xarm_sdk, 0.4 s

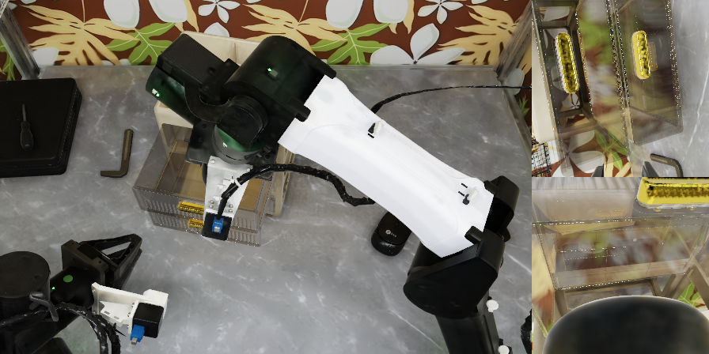R 261 52 282, 47 15 -87, 12 97 23, 63. L 161 188 200, 78 -50 -37, -31 21 -93, 21. Camera -125 4 779, 57 0 -82, 0 -100 0
right.set_servo_cartesian([261.3, 51.8, 281.6, 165.1, 26.0, 166.5])
right.set_gripper_position(557)
left.set_servo_cartesian([161.3, 188.0, 199.7, -111.9, 0.3, -123.1])
left.set_gripper_position(189)

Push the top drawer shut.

right.set_servo_cartesian([257.7, 40.7, 303.7, 162.0, 24.6, 167.1])
right.set_gripper_position(513)
left.set_servo_cartesian([176.2, 130.6, 206.4, -98.7, 1.2, -113.1])
left.set_gripper_position(298)
